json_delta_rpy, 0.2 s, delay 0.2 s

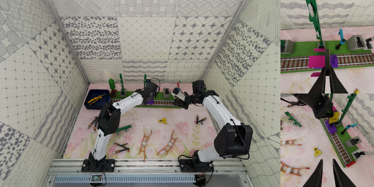R 348 -199 210, 35 60 -72, 90 -43 8, 26. L 465 -17 158, 71 -9 -70, -9 -100 4, 10. Camera -135 44 878, 64 0 -76, 0 -100 0

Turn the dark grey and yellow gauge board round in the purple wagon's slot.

{"left": {"position": {"x": 0.3, "y": 0.1, "z": -0.6}, "rotation": {"roll": -0.1, "pitch": 0.2, "yaw": 0.0}, "grip": 0.00}}
